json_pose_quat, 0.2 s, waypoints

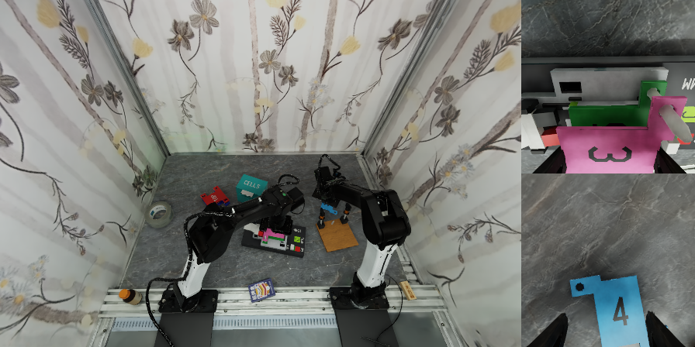R 418 -274 46, 41 -28 -87, -55 -84 2, 71. L 233 -16 87, -1 0 -100, -22 -98 1, 76. Camera -130 52 908, 63 -1 -78, -2 -100 0
{"right": {"position": [0.418, -0.274, 0.046], "rotation": [0.081, 0.926, -0.275, 0.245], "gripper": 0.071}, "left": {"position": [0.233, -0.016, 0.087], "rotation": [0.003, 0.994, -0.109, -0.006], "gripper": 0.076}}

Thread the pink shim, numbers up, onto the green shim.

{"right": {"rotation": [0.082, 0.926, -0.275, 0.246], "gripper": 0.072}, "left": {"position": [0.233, -0.017, 0.074], "rotation": [0.001, 0.994, -0.106, -0.002], "gripper": 0.072}}
